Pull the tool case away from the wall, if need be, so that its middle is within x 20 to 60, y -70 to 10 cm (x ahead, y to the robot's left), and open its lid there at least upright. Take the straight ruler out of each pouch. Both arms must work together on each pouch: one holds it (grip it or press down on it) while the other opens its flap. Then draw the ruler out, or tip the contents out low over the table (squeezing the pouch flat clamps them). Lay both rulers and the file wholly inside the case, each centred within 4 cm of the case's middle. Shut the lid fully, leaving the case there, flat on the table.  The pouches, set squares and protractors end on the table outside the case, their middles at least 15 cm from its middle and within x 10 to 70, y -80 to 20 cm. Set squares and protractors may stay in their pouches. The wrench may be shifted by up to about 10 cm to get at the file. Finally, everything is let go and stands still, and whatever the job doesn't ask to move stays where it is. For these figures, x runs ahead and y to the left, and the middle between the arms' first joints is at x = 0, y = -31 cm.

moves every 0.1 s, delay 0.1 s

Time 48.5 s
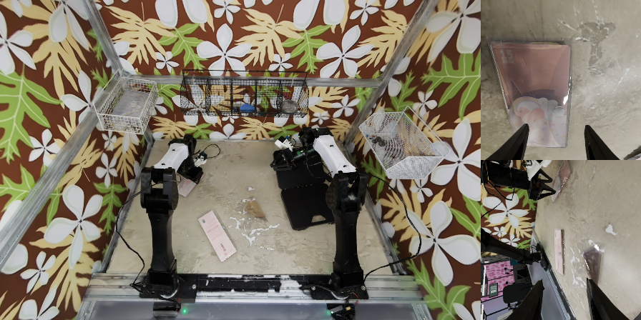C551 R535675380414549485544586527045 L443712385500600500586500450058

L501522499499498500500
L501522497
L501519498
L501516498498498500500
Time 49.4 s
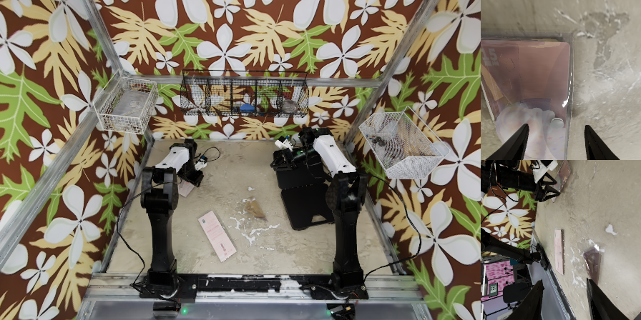C551 R535675380414549485544586527045 L443717384500600500587500450058

L501509500498499500460
L502508498498499499461
L502508496497499499474
L502508496497500499474
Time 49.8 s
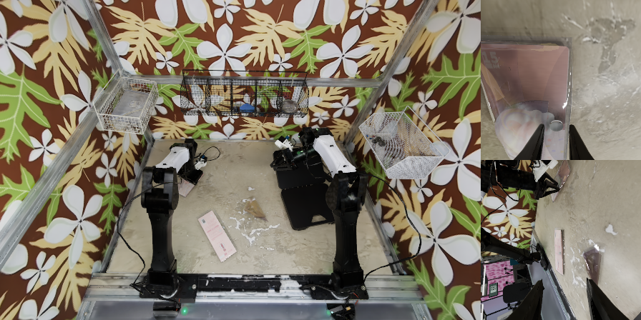C551 R535675380414549485544586527045 L443717385499600501587501451027

L502508496497500499474
L503494496497501500490
L503481495497503500490
L510473498501510500490
L517467500505516500490
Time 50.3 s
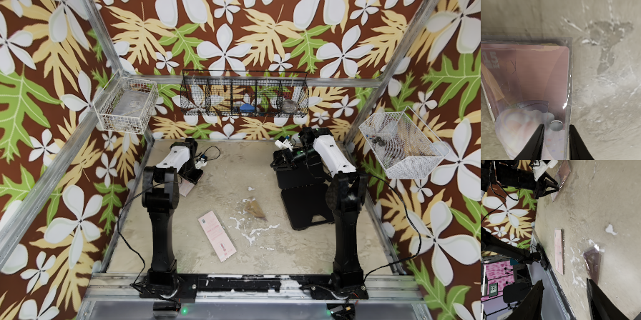C551 R535675380414549485544586527045 L443716385499600500587501451027

L524467499509523500490
L528464499511528499490
L530461498514530499490
L530462499515531499490
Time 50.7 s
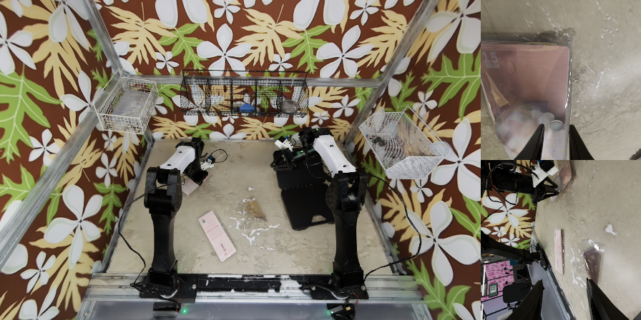C551 R535675380414549485544586527045 L451713383499600501576502435027

L532465499515532499490
L533467500515532499490
L533467501515532499490
L533467501516532499490
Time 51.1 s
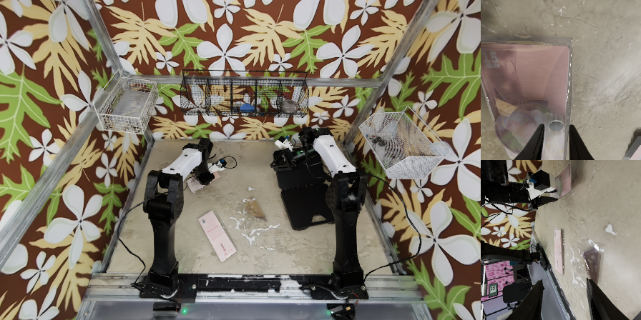C551 R535675380414549485544586527045 L461708381501600509553507416027

L533466501516532498490
L533466500516532498490
L534466501516532497490
L535466500516532497490
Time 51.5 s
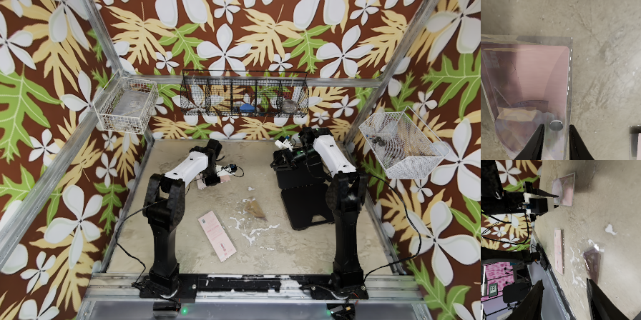C551 R535675380414549485544586527045 L472704379506598518523516404027

L536466499515532497490
L536465499515533497490
L536465498515533497490
L536465497516533496490
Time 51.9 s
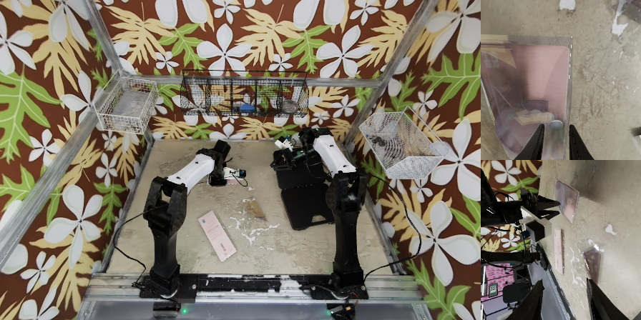C551 R535675380414549485544586527045 L483701378513597523494523403027

L536465496516533496490
L536465496516533496490
L537464497515533496490
L537464496515533496490
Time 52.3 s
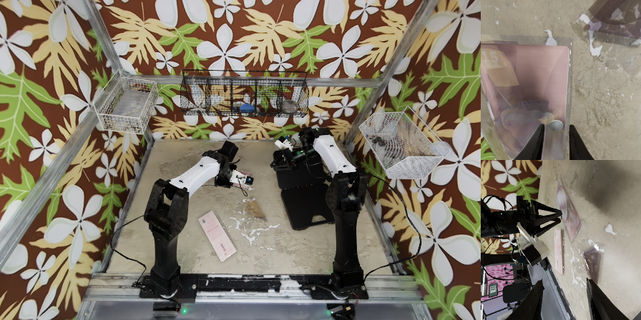C551 R535675380414549485544586527045 L493698375521595525466531411027

L538462497516533495490
L539460498516533494490
L539459499516533494490
L539459499516532494490
